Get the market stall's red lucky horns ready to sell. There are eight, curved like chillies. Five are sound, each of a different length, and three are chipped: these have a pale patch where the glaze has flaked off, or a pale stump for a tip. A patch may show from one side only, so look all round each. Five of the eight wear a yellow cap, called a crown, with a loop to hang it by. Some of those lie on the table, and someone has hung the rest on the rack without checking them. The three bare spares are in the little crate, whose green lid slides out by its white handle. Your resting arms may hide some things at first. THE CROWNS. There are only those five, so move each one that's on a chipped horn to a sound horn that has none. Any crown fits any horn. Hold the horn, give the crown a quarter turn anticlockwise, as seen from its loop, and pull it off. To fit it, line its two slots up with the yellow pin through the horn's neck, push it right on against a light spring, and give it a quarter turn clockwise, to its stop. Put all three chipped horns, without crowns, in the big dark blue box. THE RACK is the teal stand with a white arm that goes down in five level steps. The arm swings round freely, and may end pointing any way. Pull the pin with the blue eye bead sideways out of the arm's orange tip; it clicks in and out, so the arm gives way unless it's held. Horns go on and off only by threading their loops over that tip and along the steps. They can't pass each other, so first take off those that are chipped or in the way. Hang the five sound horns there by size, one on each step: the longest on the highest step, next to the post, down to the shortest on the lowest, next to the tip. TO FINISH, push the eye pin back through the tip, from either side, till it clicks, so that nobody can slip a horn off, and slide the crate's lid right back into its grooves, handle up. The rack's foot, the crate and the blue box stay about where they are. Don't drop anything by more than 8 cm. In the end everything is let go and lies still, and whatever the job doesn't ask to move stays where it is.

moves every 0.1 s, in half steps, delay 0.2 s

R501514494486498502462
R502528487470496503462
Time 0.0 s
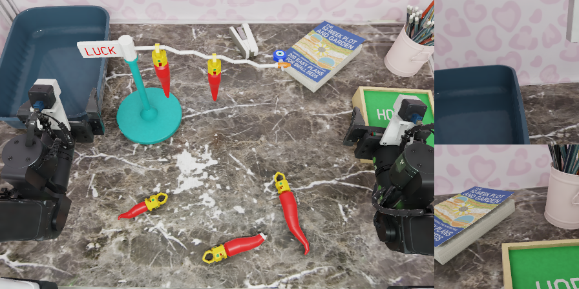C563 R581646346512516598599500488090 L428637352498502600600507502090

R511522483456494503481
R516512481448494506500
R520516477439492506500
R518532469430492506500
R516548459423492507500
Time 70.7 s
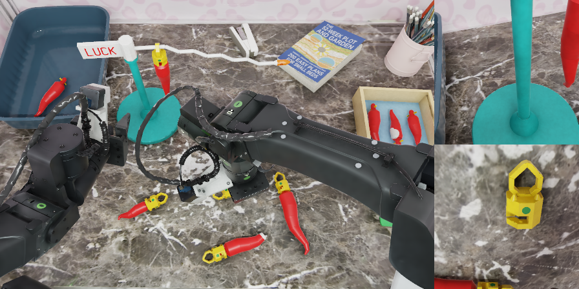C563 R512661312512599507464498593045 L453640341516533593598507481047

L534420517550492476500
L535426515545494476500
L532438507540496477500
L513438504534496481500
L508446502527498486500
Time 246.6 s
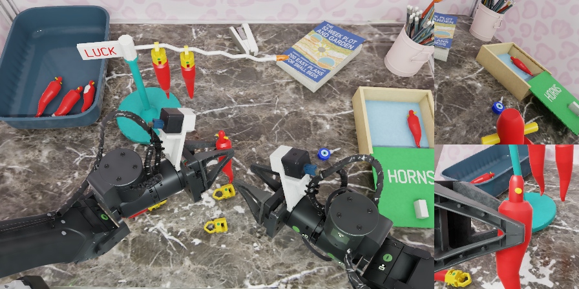C563 R510636307425521563566519572042 L503633318585511551550453427026

R495544491494474459500 L418530457488512512490
R496538489494480468500 L448534461487514509490
R497542487493480465500 L449536459487514509490
R500542487493478465500 L441536462487512509490
R501540494492478462500 L420530463488508510490
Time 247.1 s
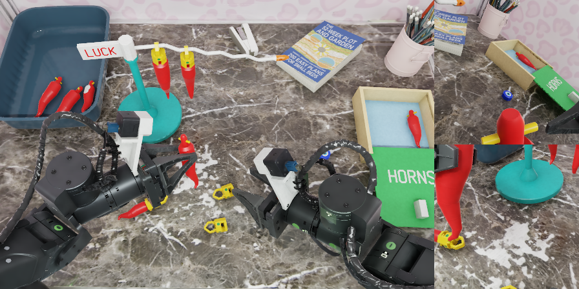C563 R510641307425537555561509578045 L488631314586513550549454426026

R504536493493482470500 L446524464490510506490
R503538490492480467500 L451530460488514505490
R504540488493480465500 L445538457482514505490
R503536490492478462500 L431538459482512505490
R504538491492476458500 L438518467490506502490
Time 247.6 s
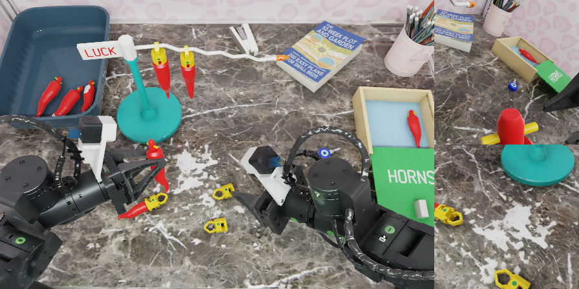C563 R509644307427550547555501584045 L474630312585514550551455426026

R506542492490472453500 L448512479493504501490
R507548490488470447500 L475514483491506500490
R511550487487468445500 L493514483491508500490
R512550484488466443500 L509506482494510499490
R515550483486466442500 L507502486496508498490
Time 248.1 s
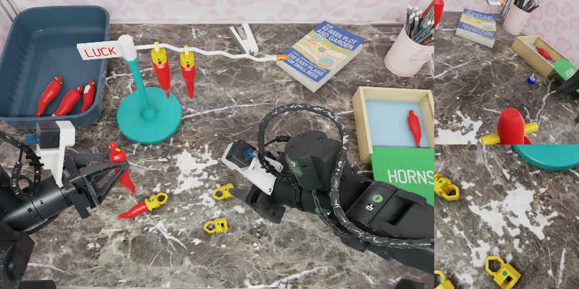C563 R507645309435566538543491590045 L460631311582516555556455430026

R517550484487466440500 L507502490496506498490
R520552483487468440500 L506502492496506498490
R521550479488466438500 L505502494
R524550478488466438500 L503502495
R525548481486468437500
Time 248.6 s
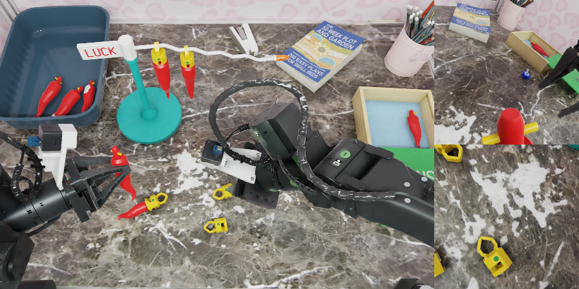C563 R506649312451584525523484596045 L461631309584516552553454429026

R528546480486468437500
R528544480486468437500
R531542477484466437500
R533542478484466437500
R535540479485466435500
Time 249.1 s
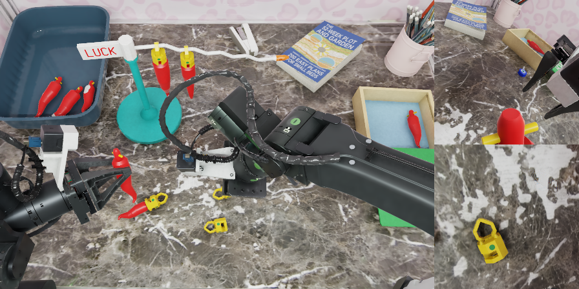C563 R504652313474595517500482598045 L461632308584516551552453429026

R536538477485468435500
R536536477484468434500
R536534477484470437500
R536532477484472443500
R538528477485476450500
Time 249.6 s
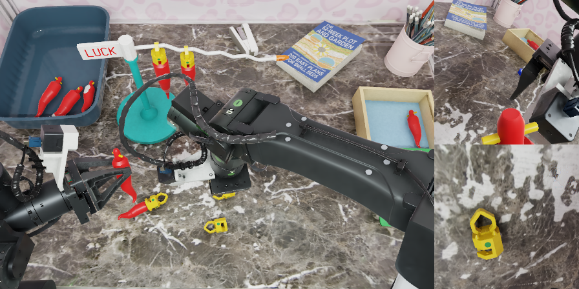C563 R501656315499599513479487597045 L461632308584516551552453429026

R536524477486482460500
R531522477487486467500
R524520478489490472500
R524520478488490474500
R527520478487492476500
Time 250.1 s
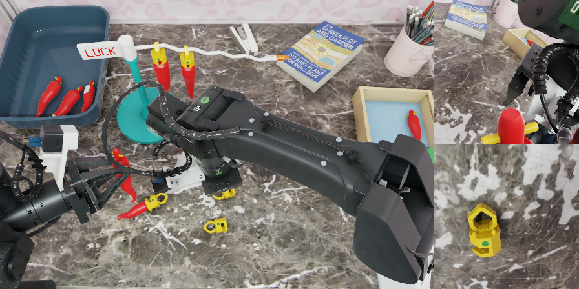C563 R501659316513598512469492595045 L461631309584516551552453429026

R529520477486494478500
R532518476488494479500
R530518475488494479500
R529518477488494479500
R529518478489496481500
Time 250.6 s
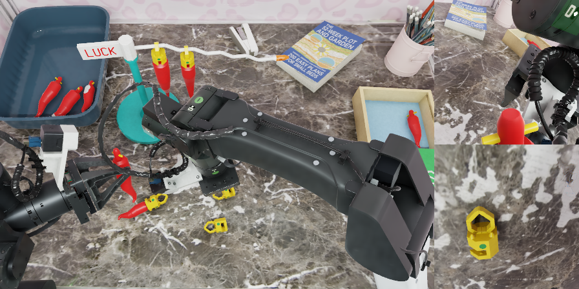C563 R500659316514598512467493594045 L461631309584516551552453429026

R522510482491496487500
R514502489495498491500
R510498494
R504500496
hold
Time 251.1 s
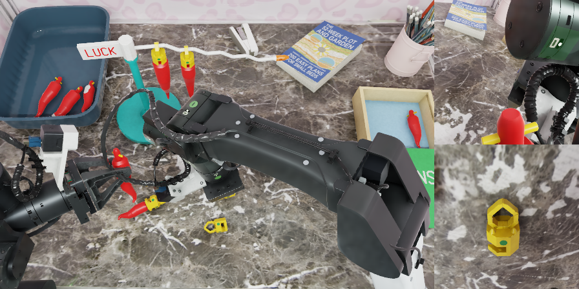C563 R503661313522597508465500594046 L461631309584516551552453429026

hold
hold
R489520504502500505500
R482538505504502506500
R482558505504502506500
R483566503502500505500
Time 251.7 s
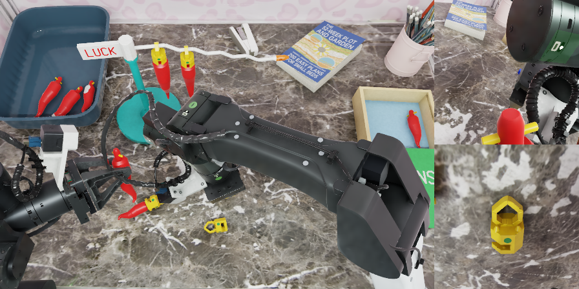C563 R504662313523597508465500594046 L461631309584516551552453429026

R486552502502502505500
R488544505504502506500
R491538505504502506500
R496538504
R496536504
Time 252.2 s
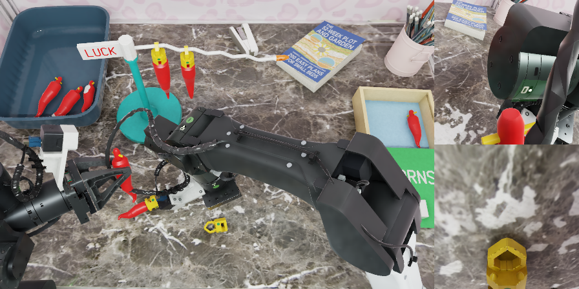C563 R502671313522597509464500593046 L461631309584516551552453429026

R498532504
R504528502499502502500
R506526501
R508524502
R511526501498502499500
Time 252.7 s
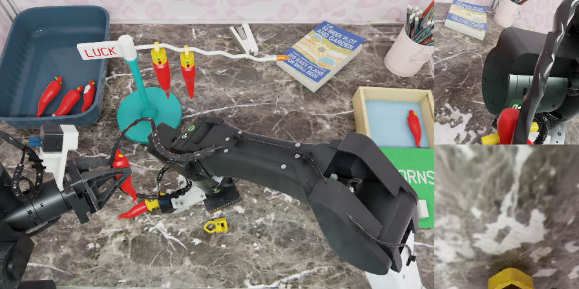C563 R503675312522597509464500593046 L461631309584516551552453429026

R508520502
R503514504
R503510504
R504510504
R504510504
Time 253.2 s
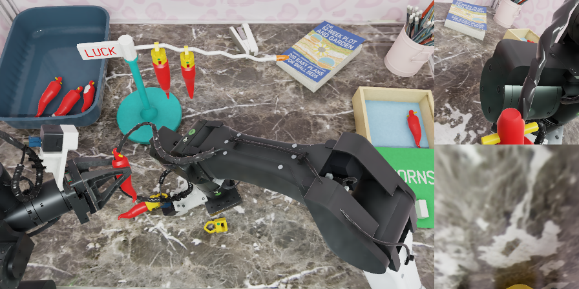C563 R503678312523597508464500593046 L461631309584516551552453429026

R504510504
R504508502
R502506501
R502506501
R502506501
R501506503
R501506503
R502506501
R501506503
R502506501
R502506501
R502506501
R502506501499502502460
R502506501499502502460
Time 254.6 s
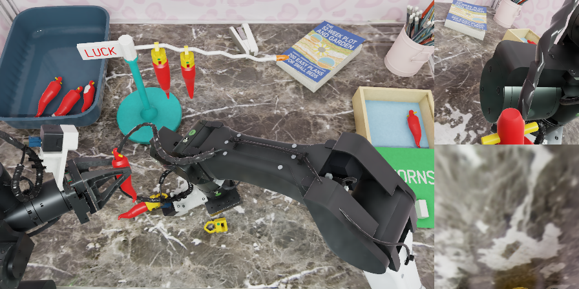C563 R503678312522597508464500593046 L461631309584516551552453429026

R501506503500500500475
R501506503500500500475
R501506503500500500475
R501506503
R501506503
R504484496496500500490
R509462491493500496490
R504432491491500509490
R500404491490498520490
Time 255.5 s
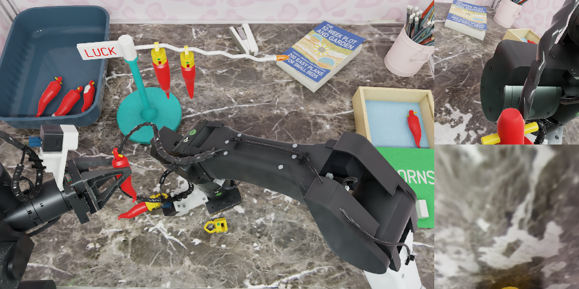C563 R504678312523597508464501593026 L461631309584516551552453429026

R491396491492498525490
R486376493492496538490
R484370492491496549490
R489394490491496540490
R494394486490496542490 L512484504512504499490
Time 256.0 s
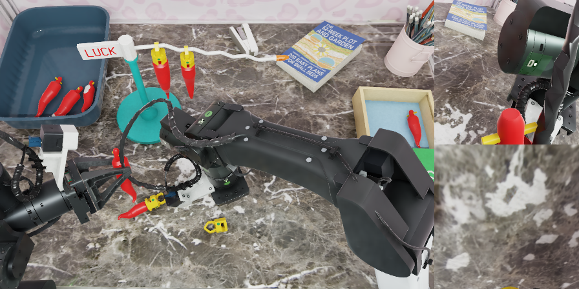C563 R505668313513599503465502594026 L461631309584516551552453429026

R497398479488496543490 L522470509521508497490
R497416474487496536490 L521472508521508497490
R499402475487496540490 L535470506525512495490
R499394475487496545490 L547468503530518493490
R497408474490496538490 L542476501525518495490
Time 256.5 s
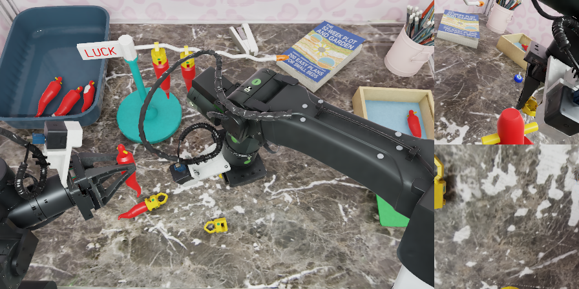C563 R505653314489599498466498594026 L464629310586512549549459423026

R496396476490496542490 L544476502528518494490
R495386475490496548490 L550470498533520492490
R493402474490494542490 L543470494530518493490
R493386479492496547490 L544464497533520492490
R490374479492496552490 L548456497538522492490
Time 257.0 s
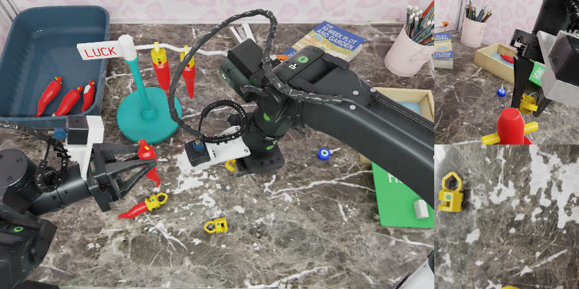C563 R507642314469595492468498595026 L474626310593503537536470412026

R486386478494494544490 L545458495533520492490
R491378478494496548490 L548462493535522493490
R493372474494494553490 L551464492538524492490
R492388471496494545490 L542472492529522494490
R495376475496496549490 L544474493529522494490
